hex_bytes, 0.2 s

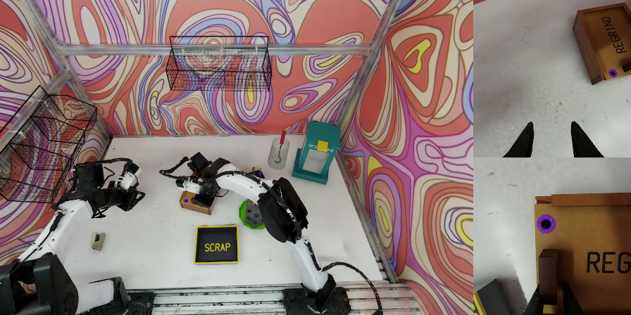R -130 806 448, -33 94 6, 29 4 96, 20. L -349 730 441, 33 75 58, 87 0 -49, 35. Camera 874, 0 77 64, 100 0 0

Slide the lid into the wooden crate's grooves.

7417C57CE84C73E840C468008008008008008009C0
